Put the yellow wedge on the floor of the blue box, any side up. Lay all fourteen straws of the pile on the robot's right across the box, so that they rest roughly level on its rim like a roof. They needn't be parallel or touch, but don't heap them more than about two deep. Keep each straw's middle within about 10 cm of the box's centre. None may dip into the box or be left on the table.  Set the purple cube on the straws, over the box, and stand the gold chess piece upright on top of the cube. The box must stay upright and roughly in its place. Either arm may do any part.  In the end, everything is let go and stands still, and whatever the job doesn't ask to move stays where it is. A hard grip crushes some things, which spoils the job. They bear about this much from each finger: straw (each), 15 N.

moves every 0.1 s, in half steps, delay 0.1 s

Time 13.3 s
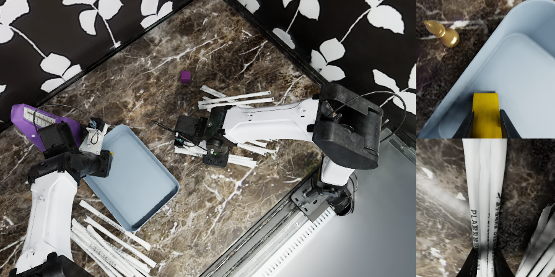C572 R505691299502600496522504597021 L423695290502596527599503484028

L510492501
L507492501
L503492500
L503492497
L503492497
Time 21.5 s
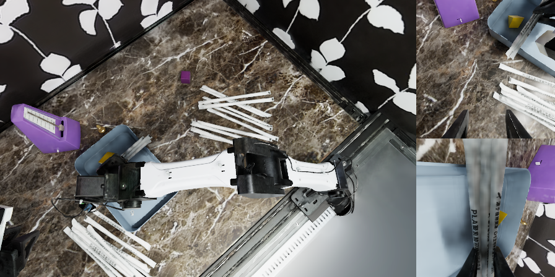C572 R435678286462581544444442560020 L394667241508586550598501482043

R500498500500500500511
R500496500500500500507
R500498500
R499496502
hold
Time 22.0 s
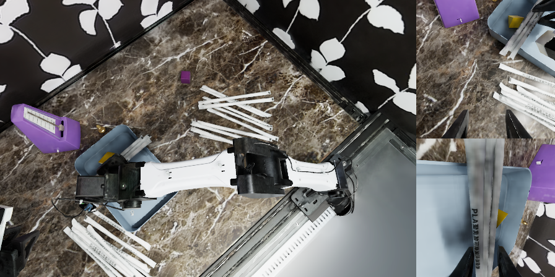C572 R435678286463582544444442560031 L394667241508586550598501482043

R506480492
R516464482
R535434490491508498500
R552410497483516496500
R567426520480520493500
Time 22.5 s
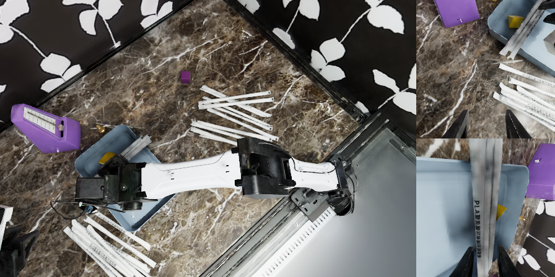C572 R437676284464582544444443560031 L394667241508586550598501482043

R577454539478520492500
R588490551478518486500
R570518544483514486500
R566526540482514487507
R567524536481512489507
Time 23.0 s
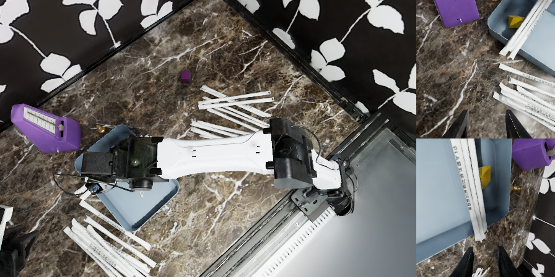C572 R450663293472587540452451573032 L394667241508586550598501482043

R575516538478512489500
R553504527482510493500
R554502535483512496500
R562510535482512493500
R580518542478512489500
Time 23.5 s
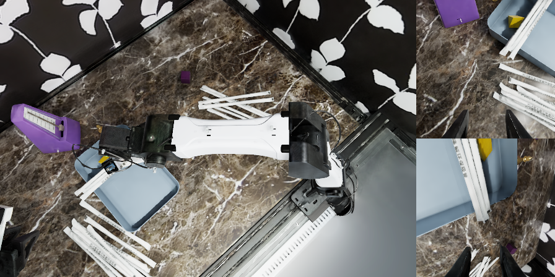C572 R460664300478591535456459580037 L394667241508586550598501482043

R558512531482508493500
R558510534482510493500
R562512532481510492500
R577516536478510489500
R561514523482506490500
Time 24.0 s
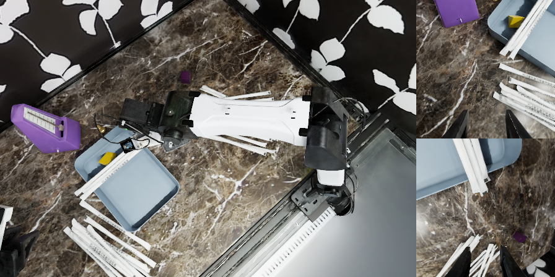C572 R471664309484594529463467587037 L394667241508587550598501482043

R565512529482508490500
R568514529479506490500
R579516533476508488500
R564514523481504489500
R565514526481504489500
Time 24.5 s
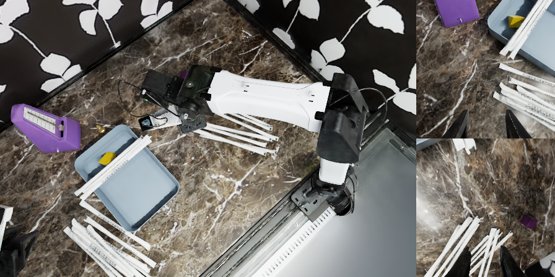C572 R484664320490597521472477593037 L394667241508587550598501482043

R569516524478504489500
R580516529475506489500
R567514520479506490500
R567512520479504490500
R568514519477504491500
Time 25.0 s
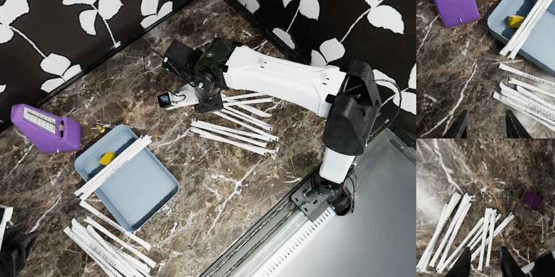C572 R496664330495599515480485597037 L394667241508587550598501482043

R574514521475506489500
R562514516478504492500
R555512510478502492500
R547510503480500493500
R543510502480500493500
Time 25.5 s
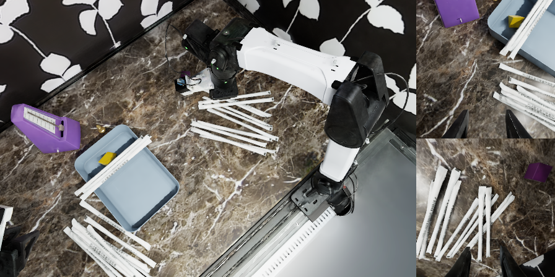C572 R506664337499600508487492599037 L394667241508587550598501482043

R539508507481500494500
R530508505484500497500
R524510499484498497500
R520512496484498497500
R520512496484498497500
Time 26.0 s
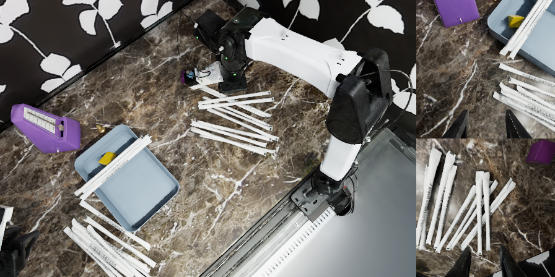C572 R512664340501600503489497599037 L394667241508587549598501482043

R520512498485500495500
R518514500485500495500
R517516499485498495500
R512518495485498495500
R511522491484496497500
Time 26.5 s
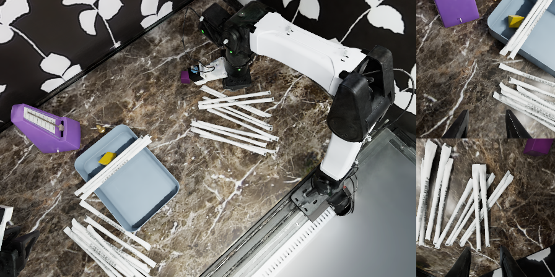C572 R515663343502600502491498600037 L394667241508587549598501482043

R506522490484496497500
R505522488485496495500
R505522488487498497500
R505522488487498497500
R503520490487498497500
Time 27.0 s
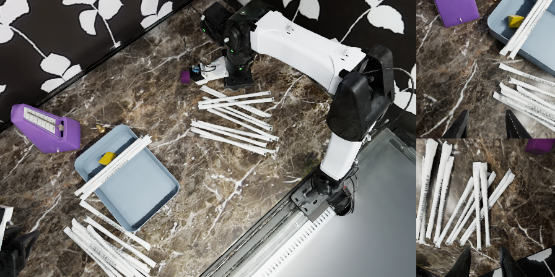C572 R516663342502600500491500600037 L394667241508587549598501482043

R504514493491498498500
R502508494
hold
hold
hold
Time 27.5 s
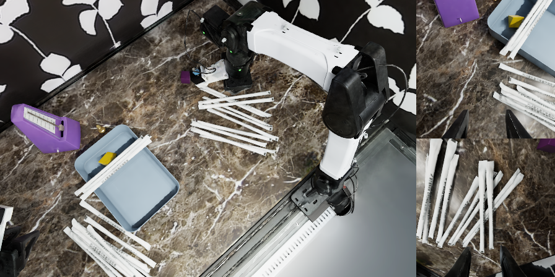C572 R516666342503600495490505599037 L394667241508587549598501482043

hold
R497518500
R493536502
R489564504500498500500
R483578504
R481580507502496501500
R482572509
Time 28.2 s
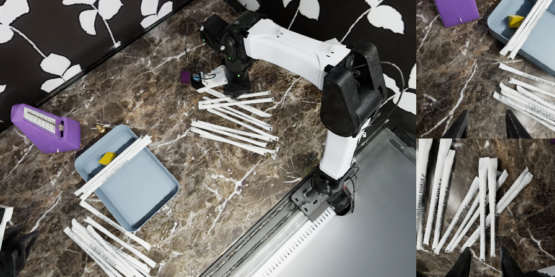C572 R516674341504600494490507599037 L394667241508587549598501482043

R484558510505498504500
R485548508505498504500
R486542507
R489536504
R490532502
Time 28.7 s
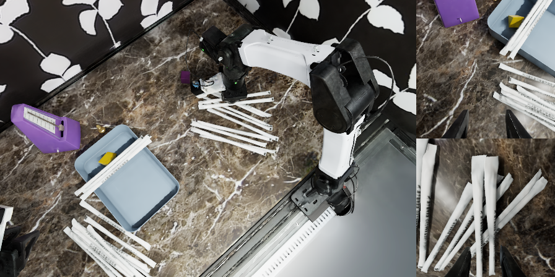C572 R515683342504600494489506599037 L394667241508587549598501482043

R493530499
R493532499
R494534498
R494534498
R494526498
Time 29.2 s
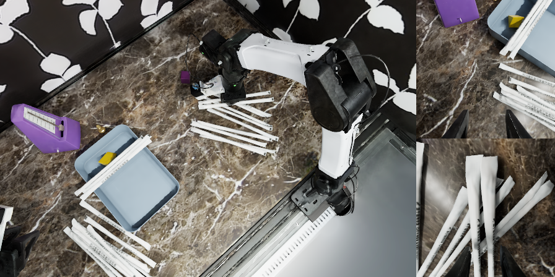C572 R515687343503600495489505599037 L394667241508587549598501482043

R495520496
R495514496
R497514495
R497512495
R497512495
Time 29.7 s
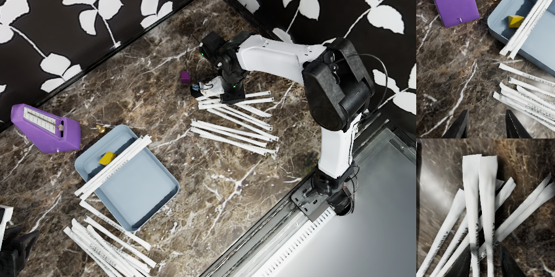C572 R515688343503600495489505599037 L394667241508587549598501482043

R497512495
R495508496
R497506497
hold
hold
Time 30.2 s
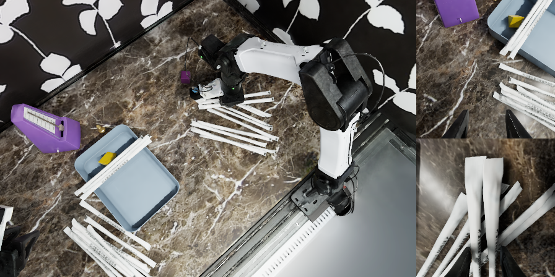C572 R514690342503600495488505599037 L394667241508587549598501482043

hold
R502500501500500500474
R500500500500500500474
R502500501501500498486
hold
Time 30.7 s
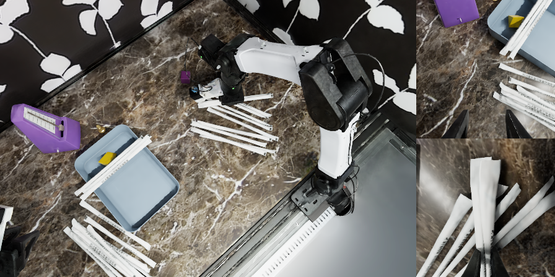C572 R514690342503600495488505599013 L394667241508587549598501482043

hold
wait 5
R503474500
R503450500
R496406499509492505500
R486366501519486511500
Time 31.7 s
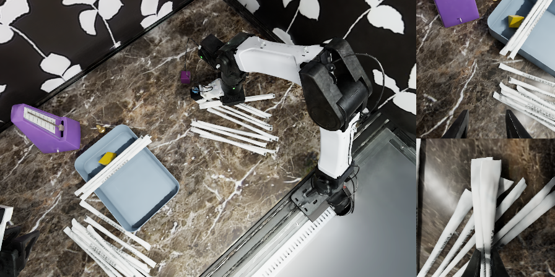C572 R515688341505600494488507599013 L394667241508587549598501482043

R462374483525482516500
R441396468527480518500
R430432456524482515500
R428462455521486513500
R426470461521492515500
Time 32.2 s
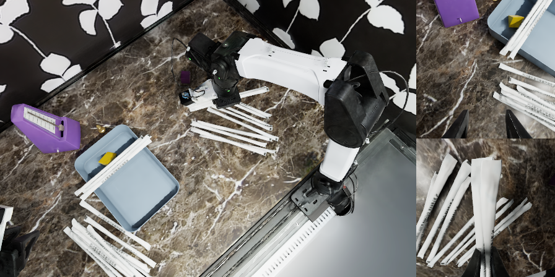C572 R506673333501600505474496596013 L394667241508587549598501482043

R422470465524494518500
R440470481520498517500
R440472481518500518500
R434474478518500518500
R424474469520496520500
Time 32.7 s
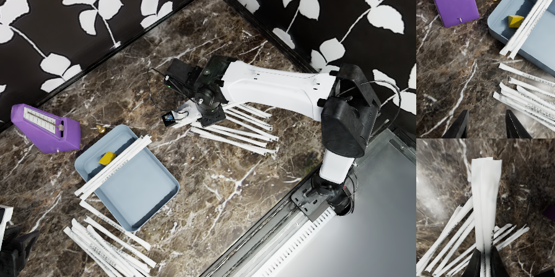C572 R495673323497599513465487593013 L394667241508587549598501482043

R431476476517496517500
R427476477517498520500
R422478481518498518500
R410478473520496520500
R422478478516498519500
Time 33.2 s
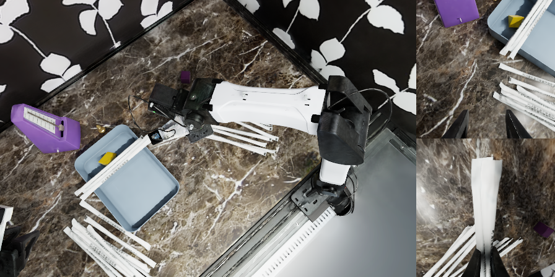C572 R485672313492598520459479589013 L394667241508587549598501482043

R423476479517498520500
R423474479517498520500
R410474470520496522500
R421476475516496521500
R421476475514498520500
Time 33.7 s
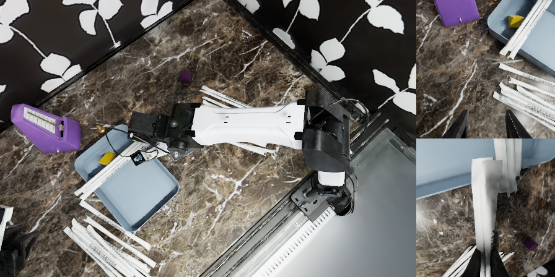C572 R473672304486595527453470583013 L394667241508587549598501482043

R419474475516498521500
R407472468517496523500
R427476472514496520500
R425476471514496520500
R421474475514498520500
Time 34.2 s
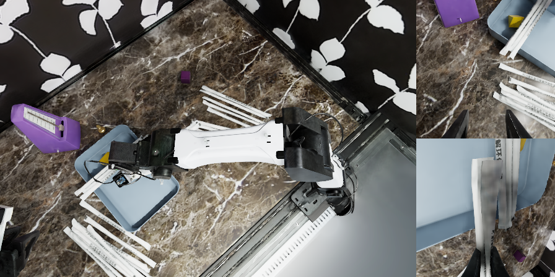C572 R462673294480592533448462577013 L394667241508587549598501482043

R405472466517496523500
R425474471513496519500
R429476469514496517500
R428474470514496517500
R418472467516494519500
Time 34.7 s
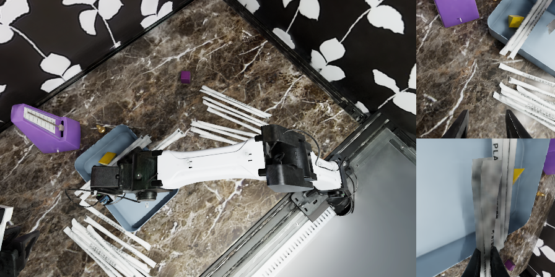C572 R450673286473588538446453570013 L394667241508587549598501482043

R435476471513496516500
R446486477514494514500
R452490485514494514500
R451492490514496514500
R448488487511496518500
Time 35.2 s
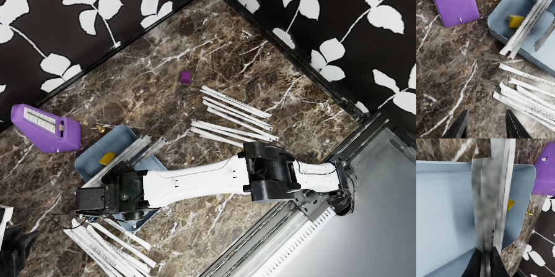C572 R442674279468585542444448564013 L394667241508587549598501482043

R452482491509496518500
R463482497507498516500
R466482503506500518500
R468488507504500517500
R472496505504500517500
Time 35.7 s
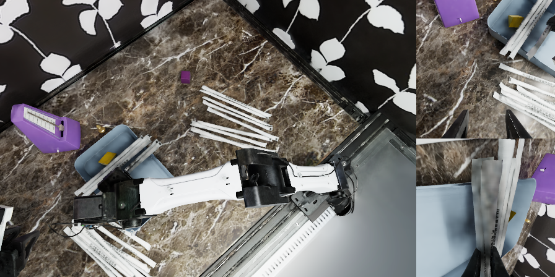C572 R438676276465583545442444559013 L394667241508587549598501482043

R479504506504500514500
R482504506505500512500
R478490505504500514500
R476484503502502513500
R479482503502502513500
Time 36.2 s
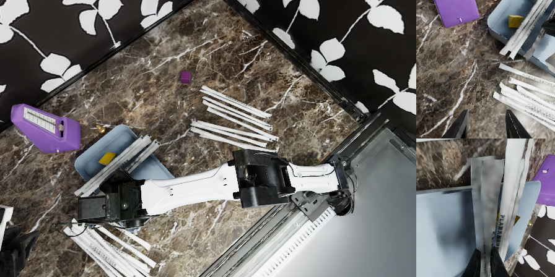C572 R438679277464582545443442558013 L394667241508587549598501482043

R480482502501502511500
R480482502501502511500
R480482502501502511500
R480482502501502511500
R483484501501502511500
R486486501501500508500
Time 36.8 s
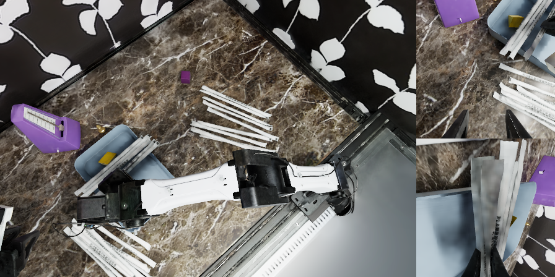C572 R437678277462580546444441558013 L394667241508587549598501482043

R492492501
R497494500
hold
hold
hold
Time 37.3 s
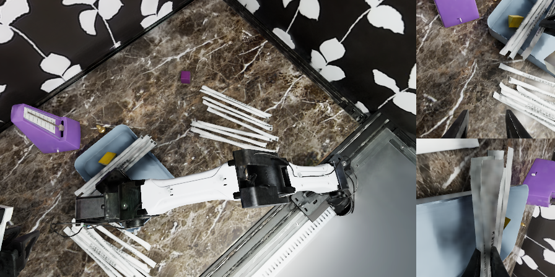C572 R435677277460579546446439558013 L394667241508587549598501482043

R503498500500500500511
R503498500500500500511
R503498500500500500507
hold
hold
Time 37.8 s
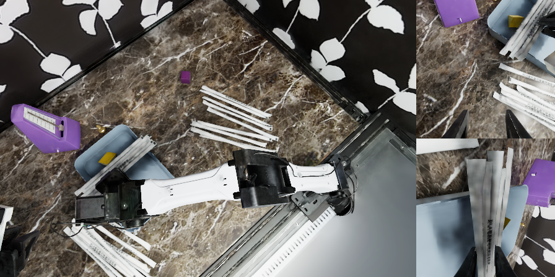C572 R435677277460579546446439558024 L394667241508587549598501482043

hold
R512484492
R521468481
R534440484491512498500
R542408494483524499500
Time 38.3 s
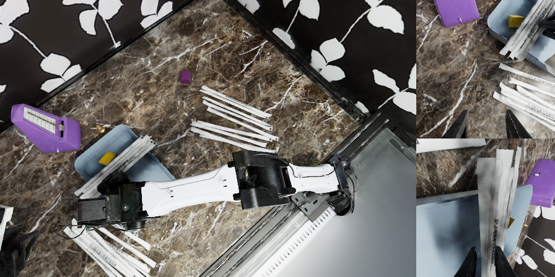C572 R437678276461580547445440557024 L394667241508587549598501482043

R556412521477534502500
R572430543475538502500
R583464550475534495500
R587488561475534492535
R583502563474534494535
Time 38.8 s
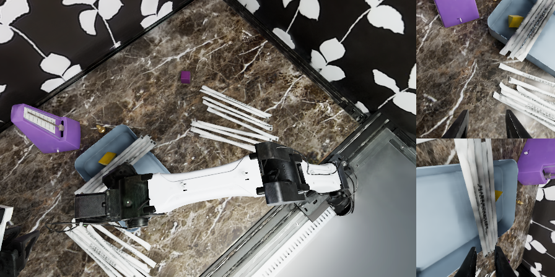C572 R446666279468584545455445571032 L394667241508587549598501482043

R584504559474534494519
R580494555473532498500
R578488553473532501500
R578488553473532501500
R575490554473532501500
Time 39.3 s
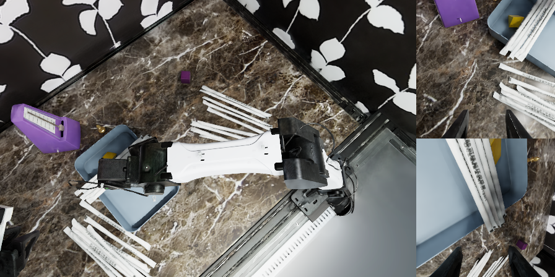C572 R461667292480590540469456584058 L394667241508587549598501482043

R577494552473532498500
R578498548473532498500
R580498547473532498500
R582498546473530498500
R582496546473530498500
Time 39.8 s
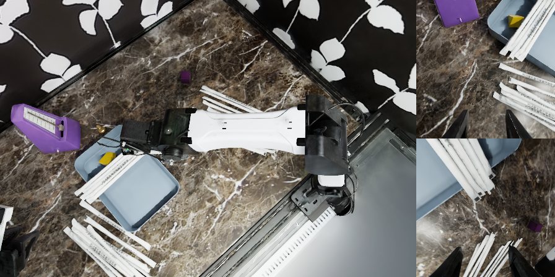C572 R475667305488594532486467593058 L394667241508587549598501482043

R580496545473530498500
R581496543471530497500
R581498540473530495500
R581498540473530495500
R583498539473530495500
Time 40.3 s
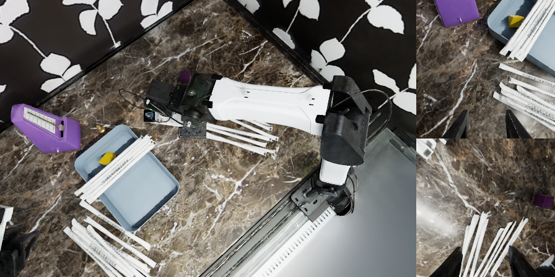C572 R489667318494597522505478597058 L394667241508587549598501482043

R584498537471528497500
R585498536471528497500
R584496534471528497500
R578496529471526497500
R555496510477516499500
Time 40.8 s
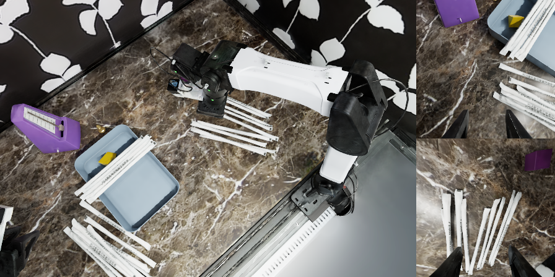C572 R502667330498599513523488597058 L394667241508587549598501482043

R546494505480512499500
R541494504480510499500
R543494505480510499500
R543494508482512500500
R533492504484508500500
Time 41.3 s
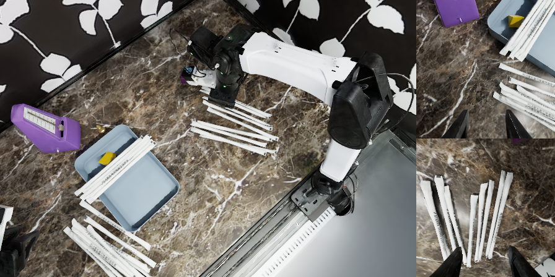C572 R512668337501600504534496594058 L394667241508587549598501482043

R524492497484506500500
R520492496486504501500
R520492498486506501500
R520492501486506501500
R519492503487506500500
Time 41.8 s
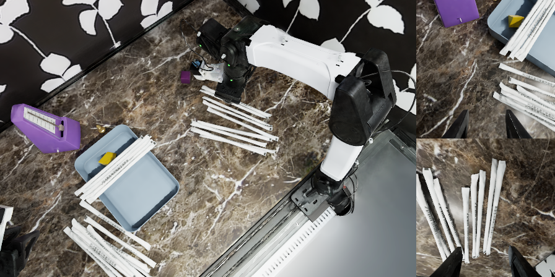C572 R516668339501600501538499592058 L394667241508587549598501482043

R516494500487506500500
R512496495487504500500
R508500491487504500500
R506500490487502500500
R506500490489502501500
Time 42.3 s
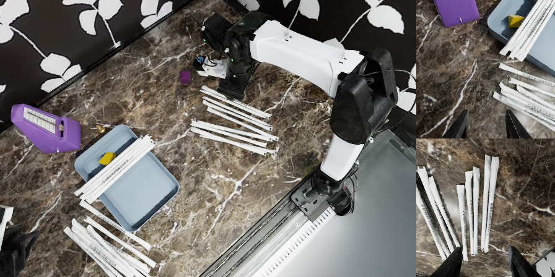C572 R518667341501600500540500592058 L394667241508587549598501482043

R505500491489502501500
R504500493490502499500
R502502494493500499500
R502504494
R504504495
